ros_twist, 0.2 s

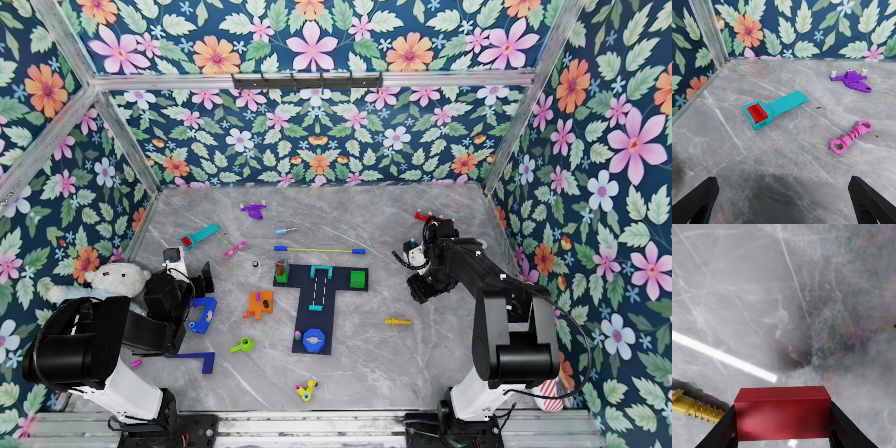R 311 -287 56, 16 9 -98, 46 -89 0, 59. L 375 336 80, 94 13 -33, 12 -99 -4, 93. Camera -119 -67 883, 62 1 -78, 0 -100 -1

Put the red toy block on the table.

right_twist: {linear: {x: -0.002, y: -0.026, z: -0.059}, angular: {x: -0.01, y: 0.02, z: 0.02}}
right_gripper: {position: 0.048}
left_twist: {linear: {x: 0.000, y: 0.000, z: 0.000}, angular: {x: 0.00, y: 0.00, z: 0.00}}
left_gripper: {position: 0.093}
